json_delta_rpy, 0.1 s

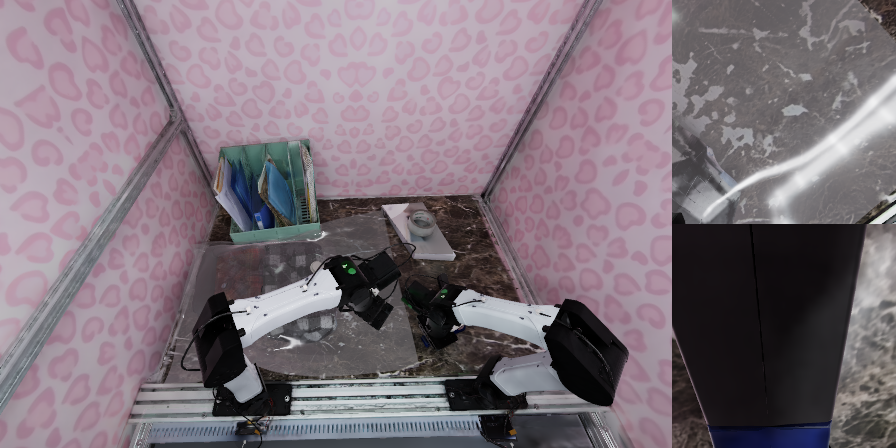R 146 -201 22, 3 -14 -99, -93 -36 2, 33. L 186 7 162, 22 -19 -96, -65 -76 0, 93. Camera -123 79 873, 64 0 -77, -2 -100 -1

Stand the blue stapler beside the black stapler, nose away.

{"right": {"position": {"x": 0.9, "y": -1.1, "z": 14.5}, "rotation": {"roll": 0.2, "pitch": -0.1, "yaw": 1.3}, "grip": 0.00}, "left": {"grip": 1.00}}
